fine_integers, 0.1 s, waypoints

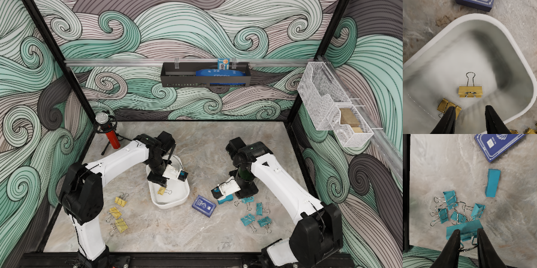R 210 -196 166, -3 6 -100, 94 35 -1, 18. L 295 95 103, -5 -14 -99, -95 30 0, 37. Camera -134 -60 893, 66 0 -75, 0 -100 0
20979,-19552,16629,-17548,-25329,-447,1824,29501,9474,10305,17796,-24362,1355,3693

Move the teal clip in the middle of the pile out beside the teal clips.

20891,-19166,13676,-17709,-25830,-1535,0,29608,9798,8779,17786,-24361,1344,3764
